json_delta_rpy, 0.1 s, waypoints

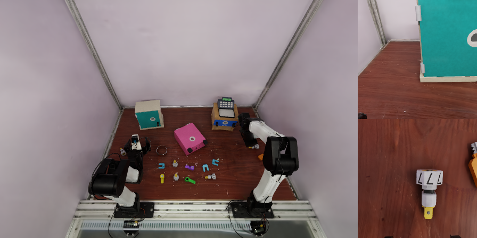R 364 -390 68, 8 -48 -87, -100 -8 -5, 46. L 356 329 111, 97 21 -13, 20 -98 -8, 96. Camera -112 59 873, 64 1 -77, 0 -100 -2

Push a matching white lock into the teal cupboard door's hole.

{"right": {"position": {"x": -8.2, "y": -3.6, "z": -2.3}, "rotation": {"roll": -1.0, "pitch": 2.3, "yaw": 0.0}}}
